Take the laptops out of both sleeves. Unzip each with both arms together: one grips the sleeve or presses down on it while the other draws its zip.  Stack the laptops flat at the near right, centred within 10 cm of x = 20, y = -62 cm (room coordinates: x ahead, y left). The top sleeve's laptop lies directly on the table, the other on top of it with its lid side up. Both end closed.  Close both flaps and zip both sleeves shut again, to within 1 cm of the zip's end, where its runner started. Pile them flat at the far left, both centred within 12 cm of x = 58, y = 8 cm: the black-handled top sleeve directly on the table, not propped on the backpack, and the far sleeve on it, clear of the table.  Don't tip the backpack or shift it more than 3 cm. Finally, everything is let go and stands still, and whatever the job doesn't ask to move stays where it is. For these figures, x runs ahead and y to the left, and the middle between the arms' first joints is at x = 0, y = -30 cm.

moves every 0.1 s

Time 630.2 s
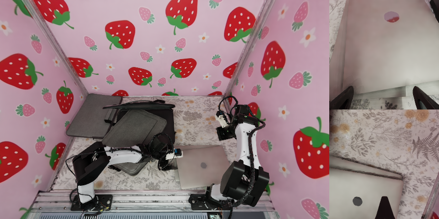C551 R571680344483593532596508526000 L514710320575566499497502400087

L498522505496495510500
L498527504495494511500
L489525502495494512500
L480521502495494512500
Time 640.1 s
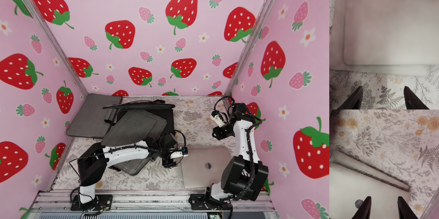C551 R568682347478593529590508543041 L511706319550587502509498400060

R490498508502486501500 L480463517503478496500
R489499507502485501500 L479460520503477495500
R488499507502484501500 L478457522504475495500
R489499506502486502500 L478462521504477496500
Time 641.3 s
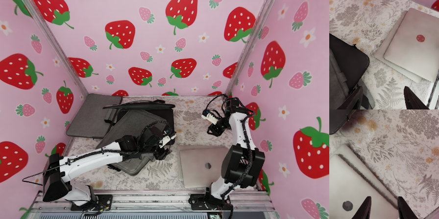C551 R562683353469592523569505572041 L500675326558574535552500414060

R489499504501486502500 L466463525506476496500
R488500505501486502500 L466457528507475495500
R487500504501485502500 L465451530508475494500
R488500503501486502500 L467452529508476494500
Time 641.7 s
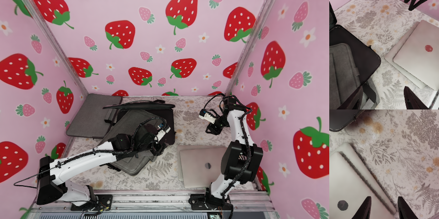C551 R559684356466592519558504582041 L494666331554570548566500425060

R488500504500486502500 L464450530508475493500
R488500503500486502500 L463450530509475493500
R488500503500486502500 L464454529508476494500
R488501502500486503500 L463453531509476495500
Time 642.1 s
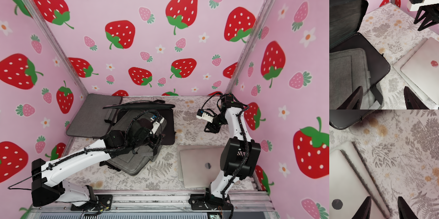C551 R557684358465592516547503588041 L489655337549563560577500437060

R488501502500486503500 L462452533509477496500
R488501502500486503500 L460451535509477496500
R487501502500486502500 L460455538510476497500
R487501502499486502500 L461462540509476498500
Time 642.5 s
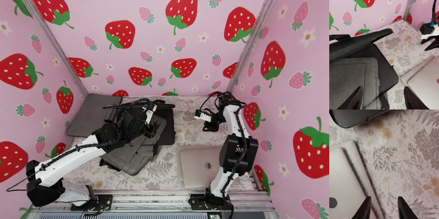C551 R554685360463592513536501593041 L483642346543555572586499449060

R488501502499486502500 L463470541508476499500
R488501501499486503500 L464482545506477500500
R488502500499486503500 L465490548505478501500
R488501500499486503500 L467493548505480501500
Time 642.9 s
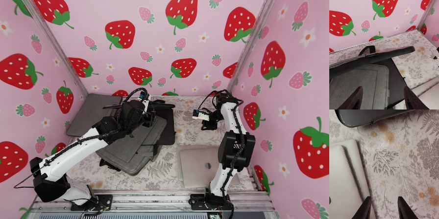C551 R552685362462592509524500597041 L477639358531552580593501463060

R488501500499486503500 L471494549505481500500
R488501500498486503500 L473494549505482499500
R488501499498487502500 L475493547506484499500
R490501497498490502500 L477491536505486499500
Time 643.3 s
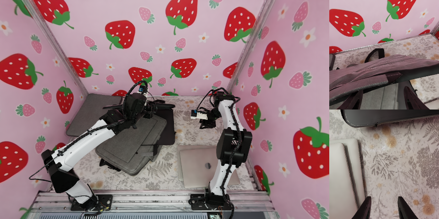C551 R549686364461592506512499599041 L474642371522552583596502474060

R491501496498491502500 L480492530505488499500
R493501496497492502500 L482491527505489499500
R493501497497492502500 L481492527506489499500
R493502497497493502500 L481494525505489499500
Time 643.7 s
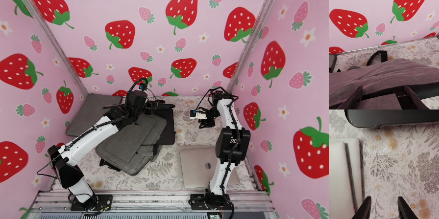C551 R548686365461592504505498600041 L473644378519551584597501478060

R493502495497494502500 L482493522505489499500
R494502495497495502500 L482492519505490499500
R495501495497496502500 L482491518504490500500
R495501496497496502500 L481492518504490500500
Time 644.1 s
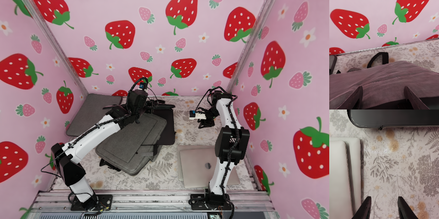C551 R548686365460592503501498600041 L473645381517550585598501479060

R495501496497496502500 L481492518504490500500
R494502496497496502500 L481493517504490500500
R495502495496497502500 L481492515504490500500
R496502495496498502500 L482491512503491500500
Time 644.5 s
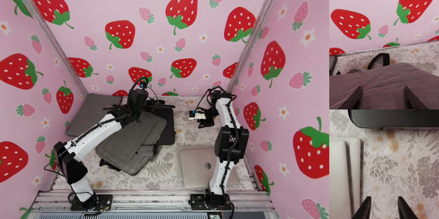C551 R547686365460592502499498600041 L472646383516550585598501481060

R496501495496498502500 L482490510503491500500
R496501494496498502500 L481489509503491500500
R496501495497499502500 L481490509503491500500
R497500496 L481490509503491500500
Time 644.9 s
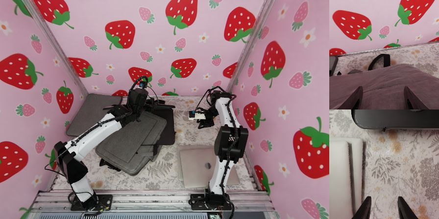C551 R547686364459591499498500600041 L471645384515549586599501483060

R498500498 L483492507503493501500
L489496504501495501500
L495499501
hold
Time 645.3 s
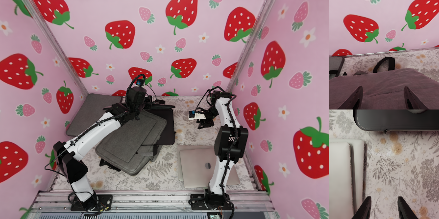C551 R546686364459591498498501600041 L468643386510546588599501489060

hold
L501503499
L501503499
L501502499
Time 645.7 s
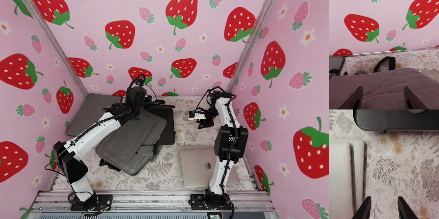C551 R546686364458591498498501600041 L468643386509547588599502489060

hold
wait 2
L502511489499501500500
L502522479497501500500
L501523476
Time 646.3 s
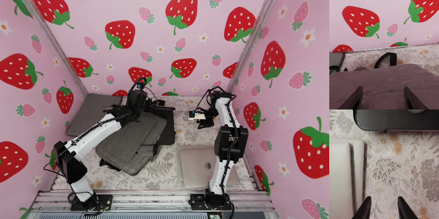C551 R546686364458591498498501600041 L467651384508551585599504489060

L501516469496500499500
L502508466496500497500
L500503468497499497500
L497511466493499498500
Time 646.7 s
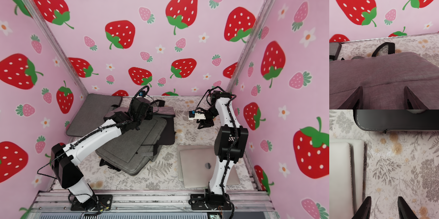C551 R546686364458591498498501600041 L469657376509556582599502488060

L496519466491499500500
L495520469490499501500
L496526468489499501500
L497528466487500501500
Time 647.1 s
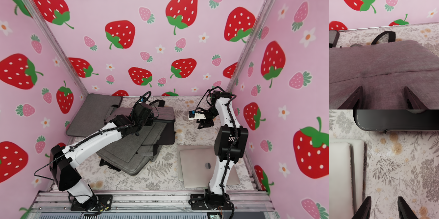C551 R546686364458591498498501600041 L468663369507563577599502489060

L497526469488500501500
L498528470487501500500
L498532470486501500500
L498530473487501500500
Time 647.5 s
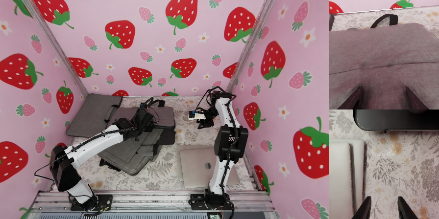C551 R546686364459591498498501600041 L468673362505573568599503490060

L499534473486501500500
L500538475485501500500
L500537477486501501500
L500542479485501502500
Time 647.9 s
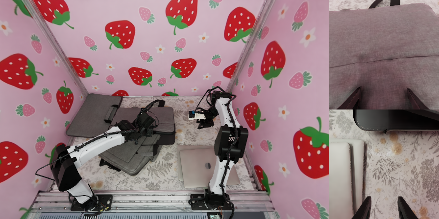C551 R546686364459591498498501600041 L467682357505580559600501490060

L500544480485501502500
L500544481485502503500
L499533484488502502500
L499528487491501502500
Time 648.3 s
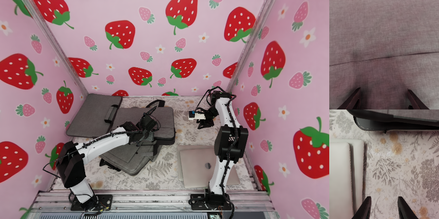C551 R546686364459591498498501600041 L468691354504586550599501489060

L498524487493501501500
L498525488493501501500
L498524490494501501500
L500520493495501501500
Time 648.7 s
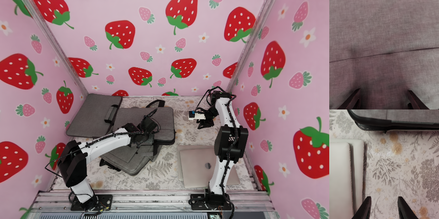C551 R546686364459591498498501600041 L468696352503589546599502489060

L500518494496501500500
L499517494496501500500
L498517493496500500500
L498517494496500501500
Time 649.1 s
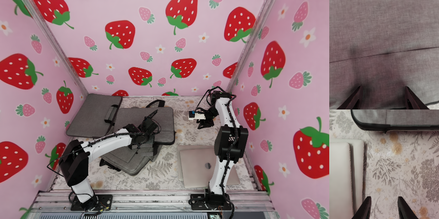C551 R546686364459591498498501600041 L468699352504589545599501489060

L498515495497500501500
L497512495
L497509495
L497508495
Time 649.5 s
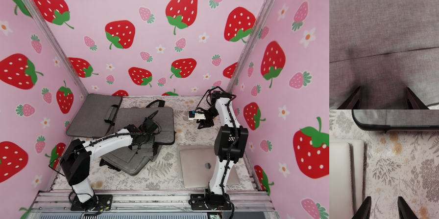C551 R546686364459591498498501600041 L468701352504590544599502489060

L497508495
L497508494
L497506495
L498503497
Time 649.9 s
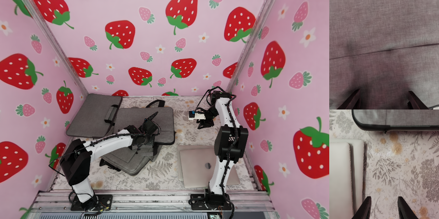C551 R546686364458591498498501600041 L468703351503590543599502489060

hold
hold
R491501500 L500490505498504501530
R482502501 L500479511496507501530
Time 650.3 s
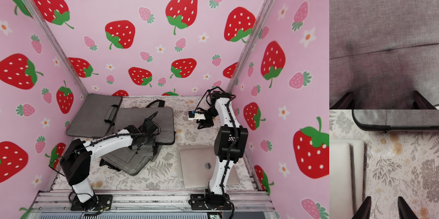C551 R545687364458591498497501600041 L468702351504591542599501488081

R475503501 L503479522493514502516
R473502503 L505485529491519504500
R475502503502502500500 L505497530489524506500
R477502504503503500500 L505505527487527508500
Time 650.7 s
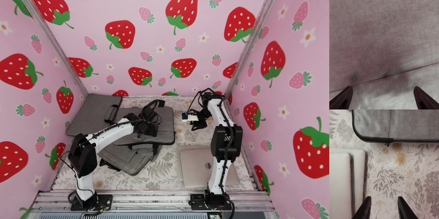C551 R536690363459591494495504600041 L470697363509593535597501475089

R477502505503504500500 L505504523486529508500
R477500506504504500500 L505501520486529507500
R476499507505503501500 L502509509488526506500
R477500506505503501500 L498519498488523505500
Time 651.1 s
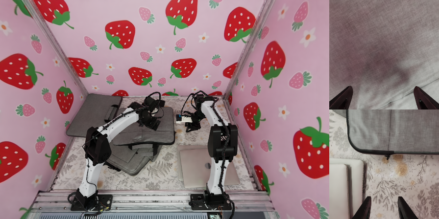C551 R528695363459591494496505600041 L472699373511596524589502454089

R485497506505503501500 L496518489490517505500
R486496506505503501500 L499513492494512503500
R487496507506503501500 L500506495498507501500
R486497505505502501500 L500504497499505500500
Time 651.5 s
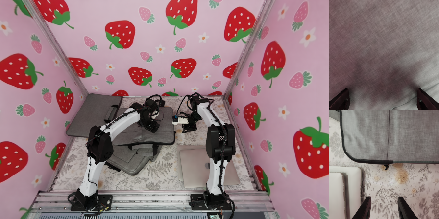C551 R524698363459591494498505600041 L471703371510598517584501446089

R490494505505502501500 L500505497499504500500
R493492506505502501500 L499506496499503500500
R494493506505502501500 L499507496499503501500
R493495505505501501500 L498508495498503501500
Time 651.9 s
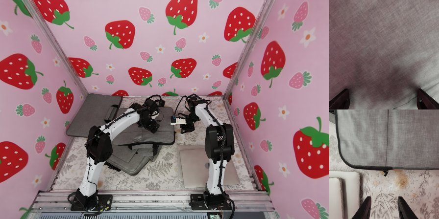C551 R521699363459591495498505600041 L471703371511598518584501446089

R492496504505501501500 L498509495498503501500
R492496504505501501500 L498511494498503501500
R493495505504501501500 L497511494498503501500
R495492506505501501500 L497511494497503502500
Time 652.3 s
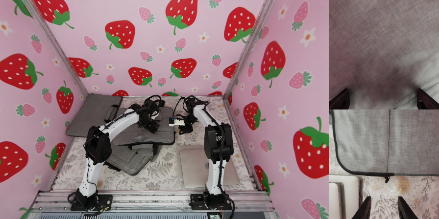C551 R519701363459591495498505600041 L471703371511597519584501446089

R497491506505501501500 L497511494497503502500
R499491505504501501500 L497511493496503502500
R499491504504501501500 L497511494496503502500
R499491504504501501500 L497511494496503502500
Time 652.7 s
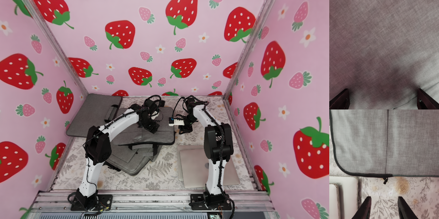C551 R519701364459591496499504600041 L471703371512597520584501445089

R499490504504501501500 L497511494496503502500
R499490503503500501500 L497511493496503502500
R499490502 L497511493496502502500
R500492502 L497511493496502502500
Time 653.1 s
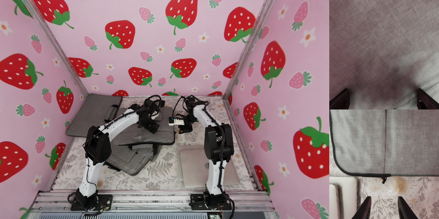C551 R519700364459591498499502600041 L471703371512597520583501445089

R500494502 L497511493496502502500
R500496501 L497511493496502502500
R499497501 L497511493496502502500
R500497501 L497511493496502503500
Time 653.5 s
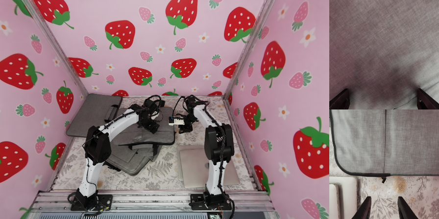C551 R519700364459591498499501600041 L471703371512597520583501445089

R500498501 L497511493496502503500
R500498501 L497511493496502503500
L497511493496502503500
L497511493496502503500
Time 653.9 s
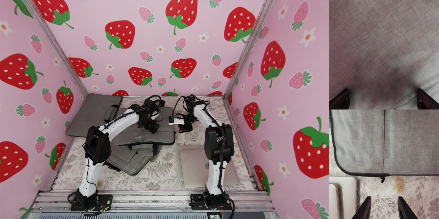C551 R519699365458591499499501600041 L471703371512597520583501445089

L497511493496502503500
L497511493496502503500
L497511493496502503500
L497511493496502503500
R496506500 L497511493496502503500
R493510500 L497511493496502503500
R492513500500499499500 L497511493496502503500
R490516499 L497510493496502503500
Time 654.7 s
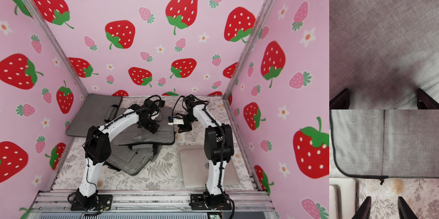C551 R517699365458591500498499600041 L471703371512597520583501445089

R492518497499499499500 L497511493496502503500
R495519497 L497511493496502503500
R497520497 L497510493496502503500
R497521498 L497511493496502503500
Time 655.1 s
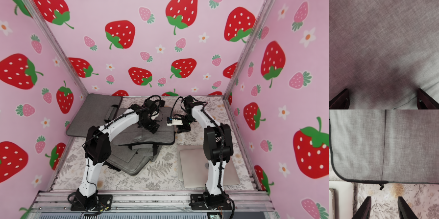C551 R516701365458591500496498600041 L471703371512597520583501445089

R496523497 L497511493496502503500
R497521497497501499500 L497511493496501503500
R498518497497501499500 L497511493496502503500
R499517497497501499500 L497511493496502503500
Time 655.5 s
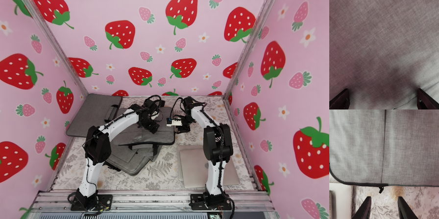C551 R515702365458591501496497600041 L471703371512597520583501445089

R499517496496501499500 L497511493496502503500
R499517496496501499500 L497511493496502503500
R499517496496501499500 L497511493496502503500
R499515496496501499500 L497511493496501503500
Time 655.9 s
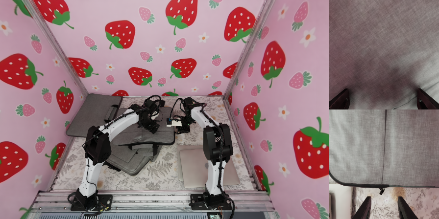C551 R515703365458591500497499600041 L471703371512597520583501445089

R499512498497500499500 L497511493496502503500
R499507499 L497511493496502503500
R500503500 L497510493496502503500
L497511493496502503500
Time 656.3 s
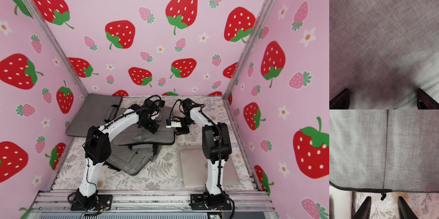C551 R515706364458591498497501600041 L472703371512597520583501445089

L497511493496502503500
L497511493496502503500
L497511493496502503500
R499500499500501499488 L497511493496502503500
R498500499500501499488 L497511493496502503500
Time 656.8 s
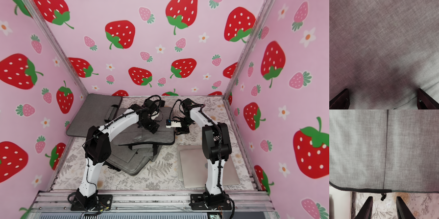C551 R514706364458591498497501600034 L472703371512597520583501445089

R498500500500501500494 L497511493496502503500
R499499501 L497511493496502503500
R500499501 L497511493496501503500
R501499501 L497511493496501503500
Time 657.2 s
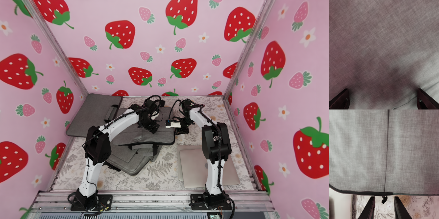C551 R514706364458591498498501600030 L472703371512597520583501445089

R501498501 L497511493496502503500
R500498501 L497511493496501503500
R500498501 L497511493496501503500
R501498501 L497511493496502503500
R500498501 L497511493496501503500
R500498501 L497511493496501503500
R500498501 L497511493496502503500
R500498501 L497511493496502503500
R500498501 L497511493496501503500
R500498501501500499479 L497511493496501503500
R501498501501500500479 L497511493496502503500
R501498501501500500489 L497511493496502503500
